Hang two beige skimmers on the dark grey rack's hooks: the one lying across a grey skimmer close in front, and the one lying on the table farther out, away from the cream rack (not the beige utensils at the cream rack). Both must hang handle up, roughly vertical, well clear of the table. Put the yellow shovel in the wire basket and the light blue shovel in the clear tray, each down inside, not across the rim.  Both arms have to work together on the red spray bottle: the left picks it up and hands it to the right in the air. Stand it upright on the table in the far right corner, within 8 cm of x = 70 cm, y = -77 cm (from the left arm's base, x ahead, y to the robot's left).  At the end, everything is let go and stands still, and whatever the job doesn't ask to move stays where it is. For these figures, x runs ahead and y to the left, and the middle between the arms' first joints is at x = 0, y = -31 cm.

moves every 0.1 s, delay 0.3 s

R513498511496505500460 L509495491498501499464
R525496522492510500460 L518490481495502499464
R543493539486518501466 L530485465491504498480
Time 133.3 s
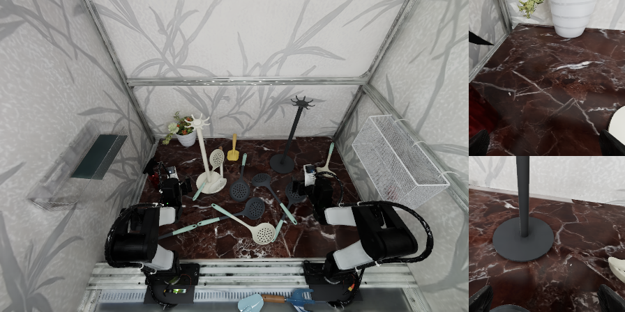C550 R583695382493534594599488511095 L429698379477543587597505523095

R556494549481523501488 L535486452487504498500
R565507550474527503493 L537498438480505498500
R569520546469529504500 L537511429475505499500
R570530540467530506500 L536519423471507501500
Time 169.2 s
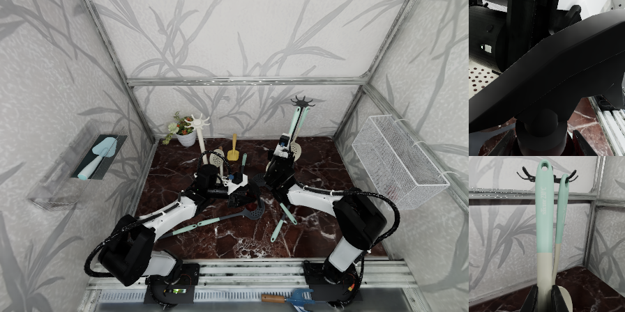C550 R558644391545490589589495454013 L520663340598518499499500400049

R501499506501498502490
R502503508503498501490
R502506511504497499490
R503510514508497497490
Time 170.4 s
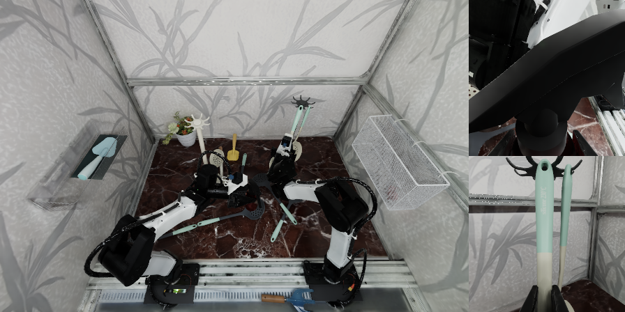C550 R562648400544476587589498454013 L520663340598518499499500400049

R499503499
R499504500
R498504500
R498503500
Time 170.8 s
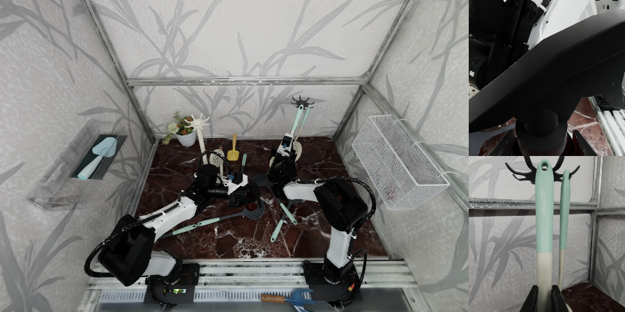C550 R562647400544475586589499454013 L520663340598518499499500400049

R499502500
hold
hold
hold
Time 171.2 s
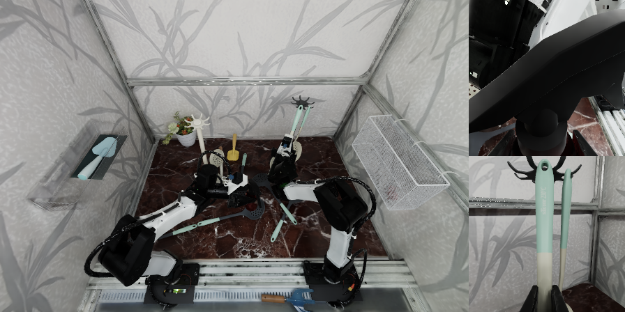C550 R562648399543475587589498455013 L520663340598518499499500400049

hold
R497499496499500500490
R494499492498500501490
R492497487496500501490
R491494482495500502490
R491490477494500503490
R495485474495500505490
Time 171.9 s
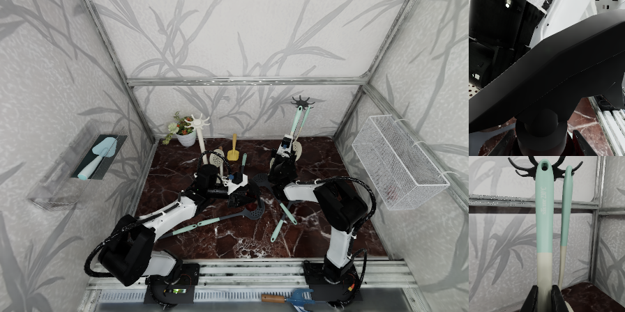C550 R562649399542476587590496456013 L520663340598518499499500400049

R500484473495498506490
R504486473494496506490
R512489477493491505490
R518491480493487505490
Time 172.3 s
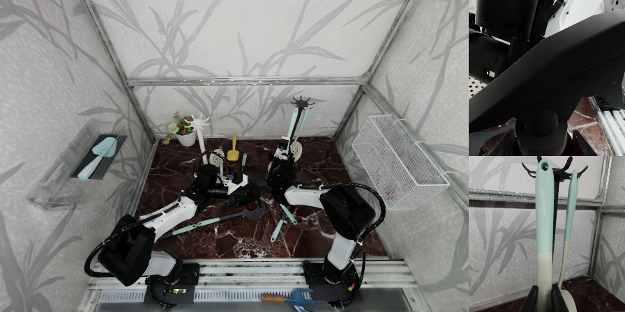C550 R558647392539482590591494459013 L520663340598518499499500400049

R520493484494482504490
R521494487494479503490
R518497492493477503490
R514498495493475502490
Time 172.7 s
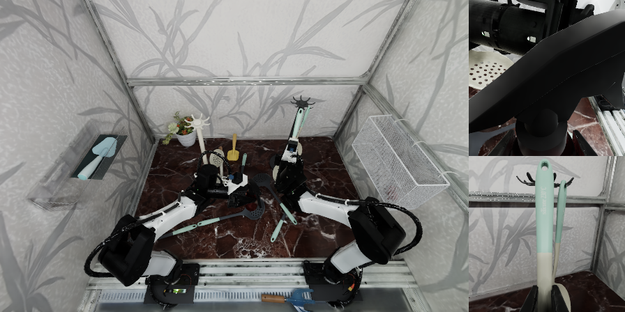C550 R563642385530488595595496469013 L520663340598518499499500400049

R507500501494478502490
R500503504494482502490
R493505505496487502490
R492501504498492502490
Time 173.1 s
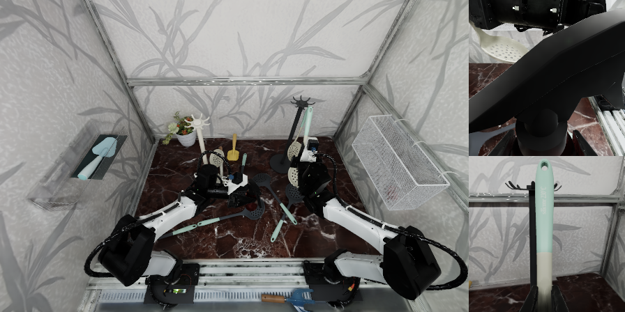C550 R573639383513492599599496487013 L520663340598518499499500400049

R495494502501496502490
R499492501501498502490
R501492501
R501492501
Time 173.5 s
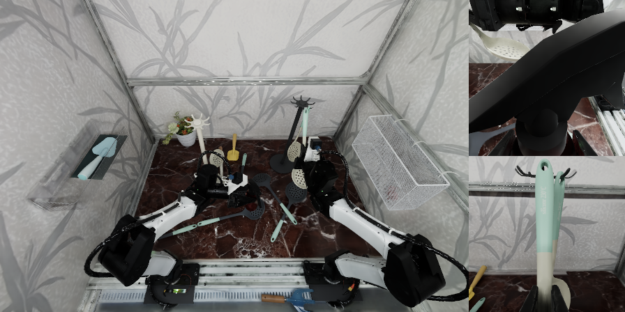C550 R571642384501498600600496499013 L520663340598518499499500400049

R502491501502501503490
R502490501502502503490
R502489500503502503490
R502489500503502502490
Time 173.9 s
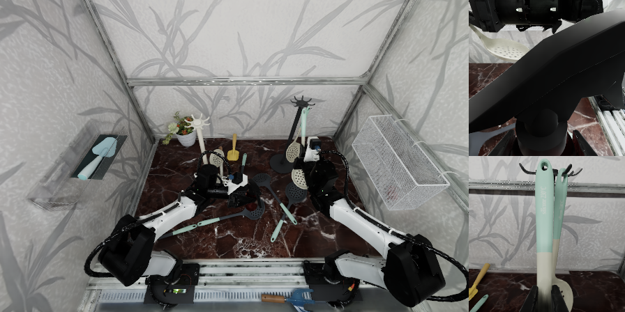C550 R571643385499499600600495500013 L520663340598518499499500400049

R502490500503501502490
R502492500
R502492500
R501494500
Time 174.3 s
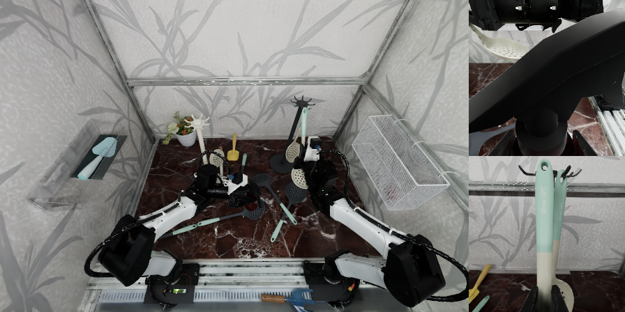C550 R571642385499499600600497500013 L520663340598518499499500400049

R501497500
hold
hold
hold
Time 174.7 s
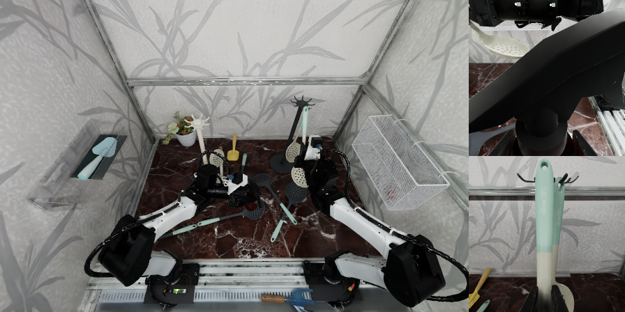C550 R571640385500496600600498500013 L520663340598518499499500400049

hold
hold
R496502498499502499490
R491501496499504499490
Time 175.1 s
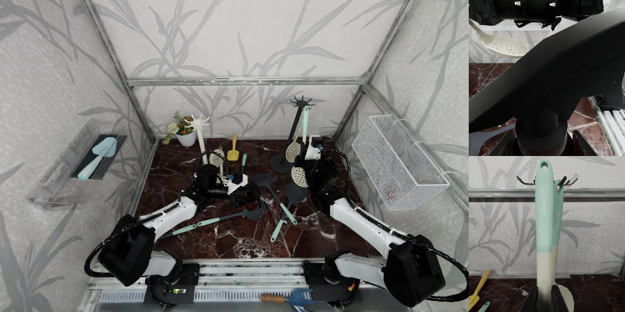C550 R571640385500496600600498499013 L520663340598518499499500400049

R489502495499507499490
R486503496499508499490
R490504499499510499490
R492504501500511499490
R496503501500509499490
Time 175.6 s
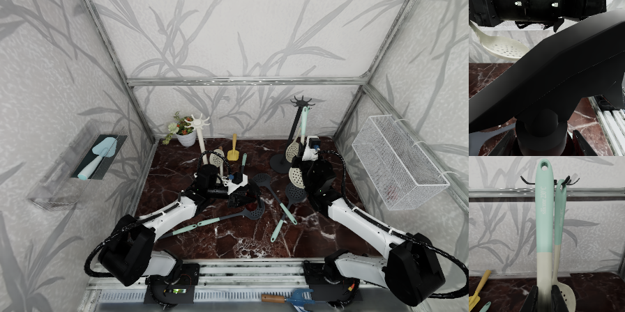C550 R567640383504496600600499496013 L520663340598518499499500400049

R499501501501506499490
R501499500501504499490
R500498500
hold
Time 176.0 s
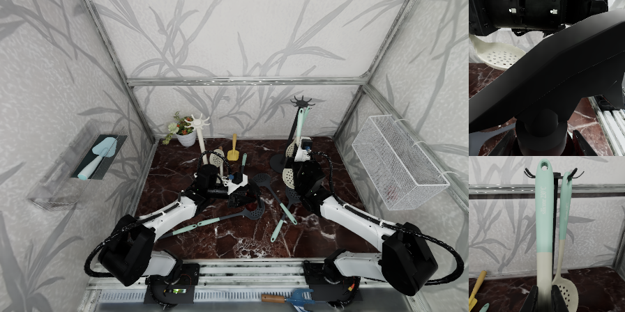C550 R565642384512497599599498488013 L520663340598518499499500400049

R497501500
R496501500
R496501500
R498501500
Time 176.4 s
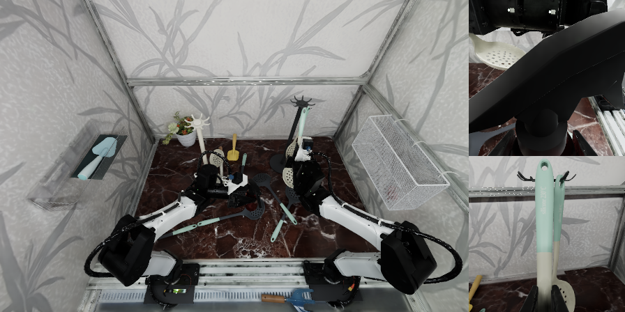C550 R566642384515496599599499485013 L520663340598518499499500400049

hold
hold
hold
R501499501
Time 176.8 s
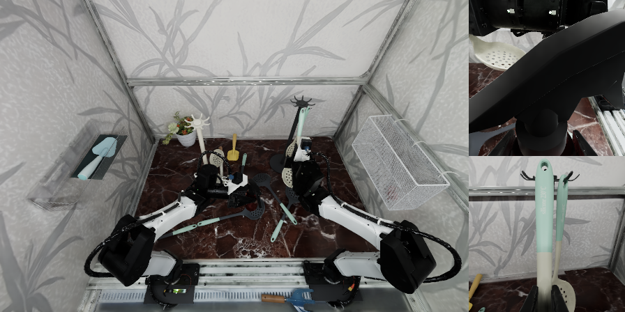C550 R565642384514496599599498486013 L520663340598518499499500400049

R503498503
R503497505
R504499506
R503503507
R503506508
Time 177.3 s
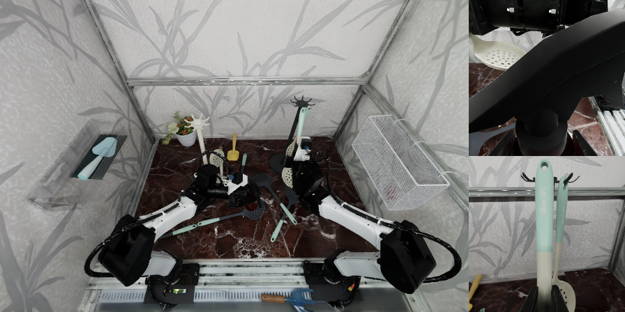C550 R565640384514495599599498486013 L520663340598518499499500400049

R502507508
R502506508
R502505507
R501505508
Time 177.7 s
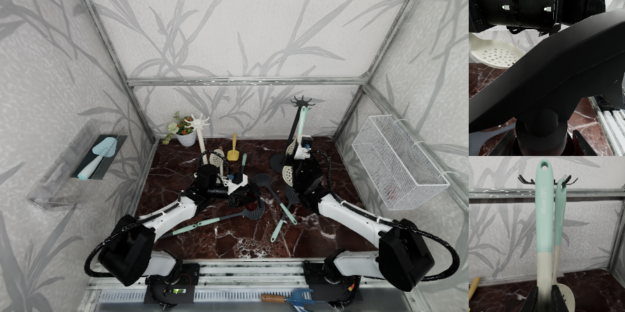C550 R566641386515496599599498485013 L520663340598518499499500400049

R501504509502499500490
R502505510504499500490
R503505512507499500490
R503505512509499500490
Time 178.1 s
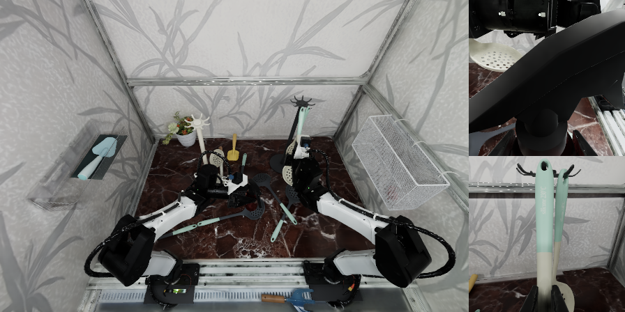C550 R566644388515497599599497485013 L520663340598518499499500400049

R503508514513498499490
R504511514515498498490
R504512515517498497490
R504508515519498498490
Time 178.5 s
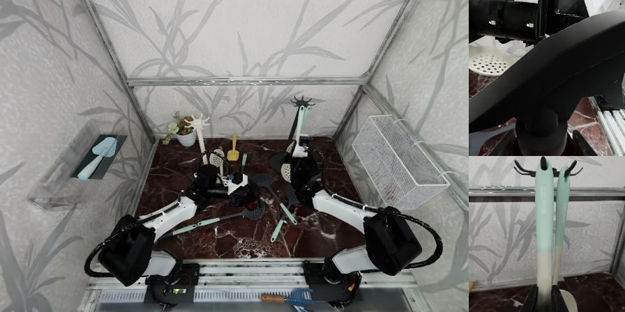C550 R567645393516490598599498484013 L520663340598518499499500400049

R504506511517498497490
R504504508514498497490
R504501504508499498490
R502500501505499499490
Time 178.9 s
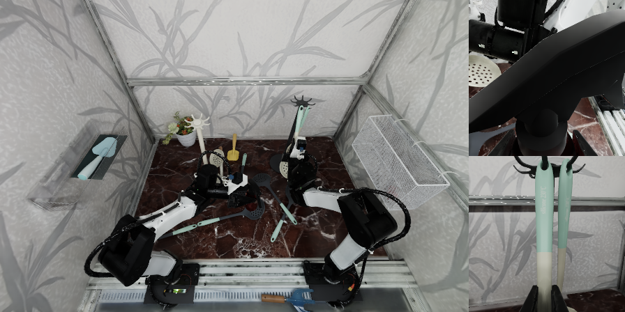C550 R567649399515473595599499484013 L520663340598518499499500400049

hold
hold
R500502501
R500503501
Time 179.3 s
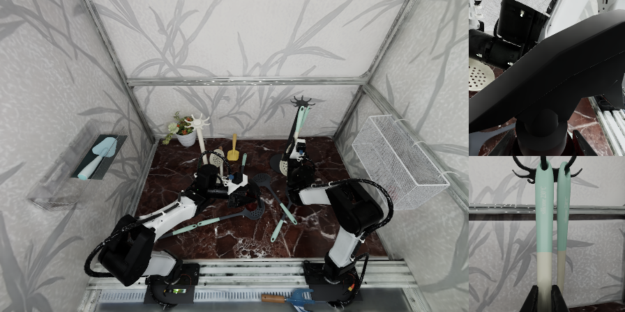C550 R568649400515466593599499484013 L520663340598518499499500400049

R500504501
R501503501
R500503500
R500503500
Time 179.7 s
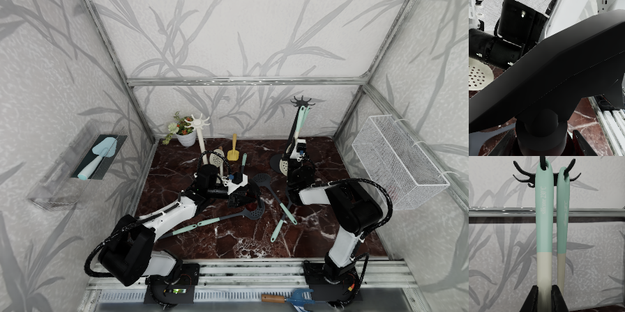C550 R568649400514465593599499485013 L520663340598518499499500400049

R500503500
R500503500
R500502500
R500502500
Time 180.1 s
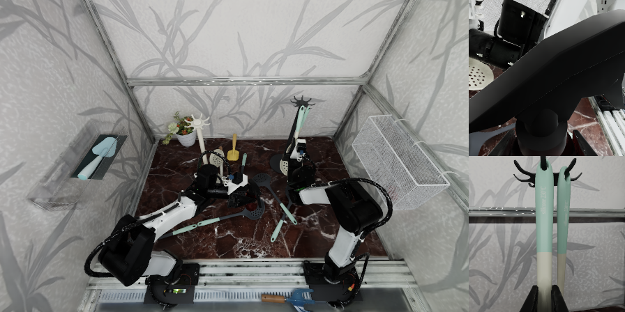C550 R568649400513465593599499485013 L520663340598518499499500400049

R500502500
R500502500
R500502500
R500502500
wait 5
R500501499499500499518
R500501499499500500518
R500500500499500500515
hold
hold
hold
R499499497
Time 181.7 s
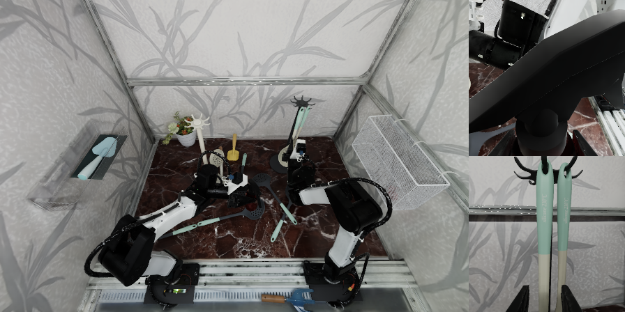C550 R568650400513466593599498485029 L520663340598518499499500400049

R498499493
R498499483499500500500
R497497474498500501500
R493495462497496501500
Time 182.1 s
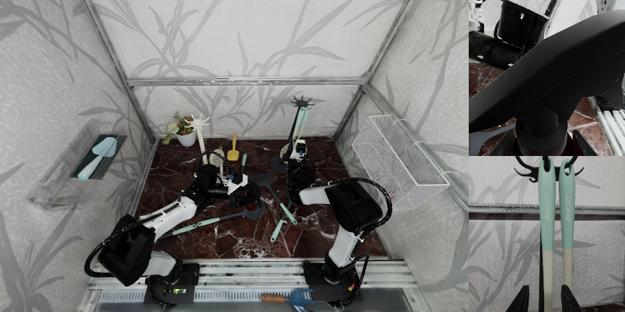C550 R568651400513467594599497485029 L520663340598518499499500400049

R491496455496492501500
R488502452493482499500
R484508452490473498500
R475514455487460496500
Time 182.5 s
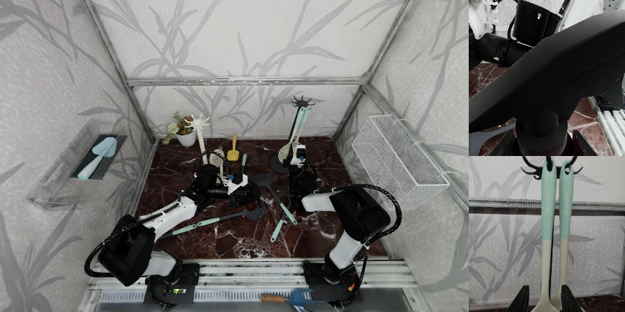C550 R566652389509471595599496489029 L520663340598518499499500400049

R466521458485451495500
R460530460481446492500
R452538458478442489500
R449542453477439487500
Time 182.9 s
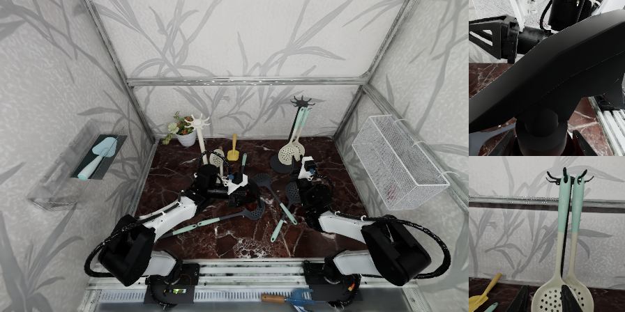C550 R565651374481477596598493518029 L520663340598518499499500400049

R450542447477438486500
R452536442481437487500
R456525438486436490500
R462520439491440494500
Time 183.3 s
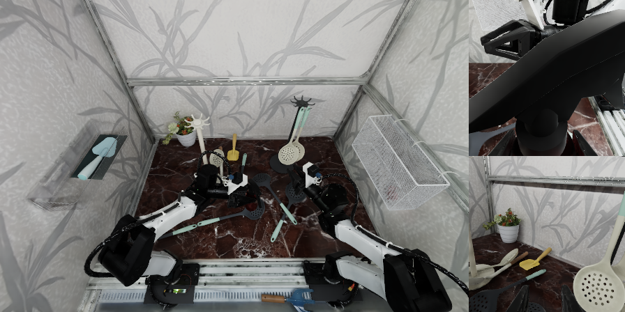C550 R555661363435500576576492565029 L520663340598518499499500400049

R468519441492444497500
R477512450495457500500
R485505461497467503500
R491500472499479504500
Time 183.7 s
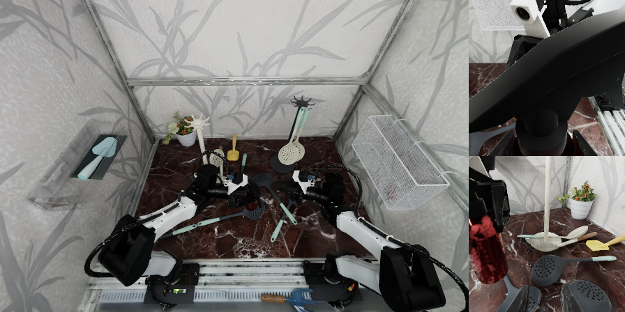C550 R543669349406515529529498596029 L520663340598518499499500400049

R495497482500487504500
R497495489500492503500
R497494493501495502500
R497494495500496502500
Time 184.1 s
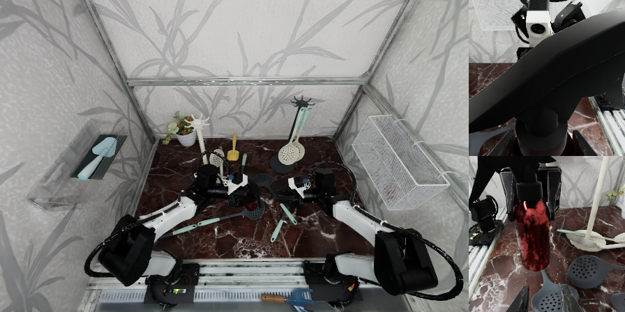C550 R540672341401515506506501600029 L520663340598518499499500400049

R497493497500496502500
R498493498500497502500
R499495499
hold
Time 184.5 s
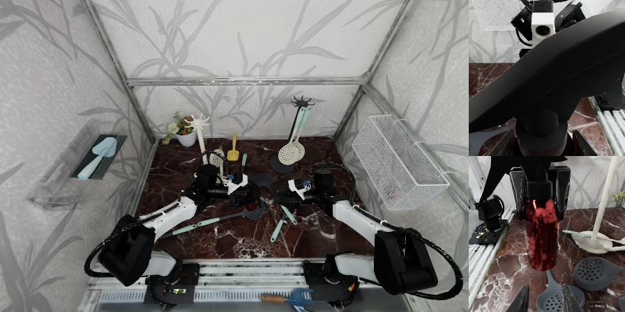C550 R540672340401514503503501600029 L520663340598518499499500400049

hold
hold
hold
hold
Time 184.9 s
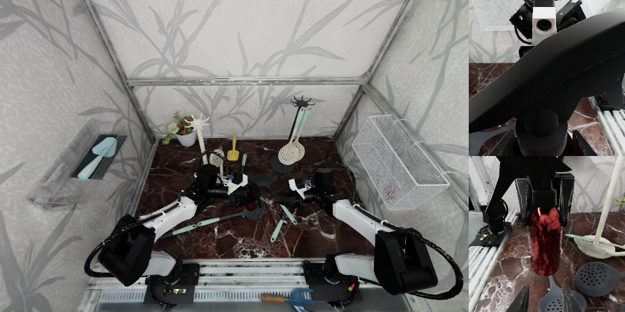C550 R540670339401513501501500600029 L520663340598518499499500400049

R498501501500500500540
R496501500500500500540
R487502500500500500530
R478503501500501499509
R468507501500502499505
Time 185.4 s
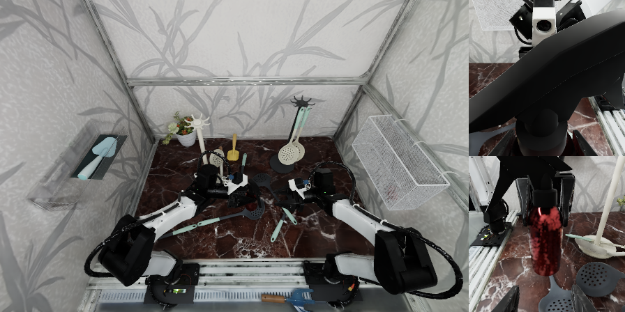C550 R539670339401513500500500600068 L520663340598518499499500400049

R463509504500505499500
R463509508500507499500
R465506511501508500500
R471503513502509500500
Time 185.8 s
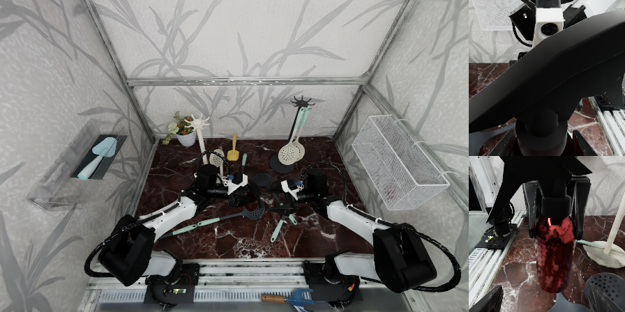C550 R529671336401513494494501600077 L520663340598518499499500400049

R475502512502508501500
R482499512502508501500
R487497512502507501500
R493494512503506501500
